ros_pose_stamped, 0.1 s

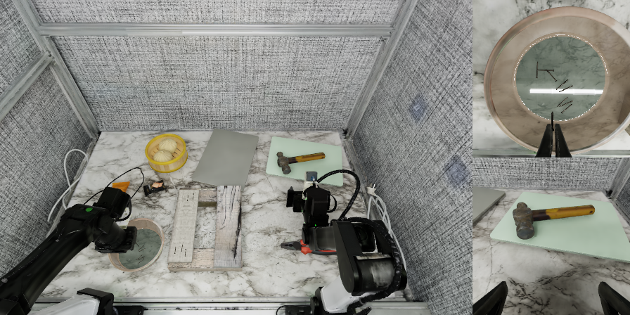R 386 -307 74, 90 -7 -42, -6 -100 5, 92. L 183 270 79, 12 -1 -99, 2 -100 1, 1. Camera -131 -64 872, 64 0 -77, 0 -100 0
right_pose: {position: {x: 0.3856, y: -0.3070, z: 0.0742}, orientation: {x: 0.843, y: -0.013, z: 0.537, w: 0.035}}
right_gripper: {position: 0.0920}
left_pose: {position: {x: 0.1832, y: 0.2695, z: 0.0791}, orientation: {x: 0.998, y: 0.009, z: 0.062, w: 0.006}}
left_gripper: {position: 0.0009}

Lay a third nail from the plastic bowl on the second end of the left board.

right_pose: {position: {x: 0.3856, y: -0.3071, z: 0.0743}, orientation: {x: 0.843, y: -0.013, z: 0.537, w: 0.036}}
left_pose: {position: {x: 0.1854, y: 0.2698, z: 0.0830}, orientation: {x: 0.998, y: 0.007, z: 0.064, w: -0.001}}
left_gripper: {position: 0.0000}
